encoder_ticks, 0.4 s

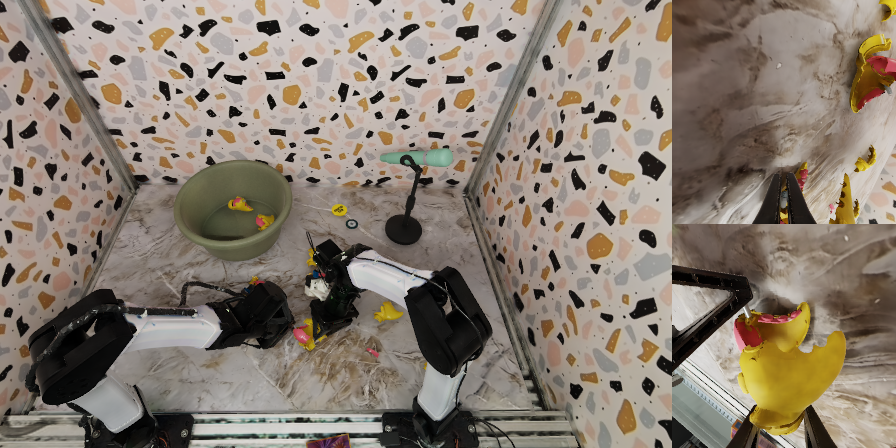R joints 36 100 66 -57 -26 8, 195 -72 62, -27 34 -90, 40 -81 -43, 31. L joints -52 93 41 -1 -2 -89, 234 9 29, 39 -46 -80, 47 -64 60, 4. Camera -161 -72 876, 65 -4 -76, -2 -100 3
2460,3187,2796,1397,1750,2142,31,1456,3111,2520,2033,2030,1037,4

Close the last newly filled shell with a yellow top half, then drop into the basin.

2463,3189,2804,1427,1740,2154,0,1451,3118,2518,2045,2008,1022,0
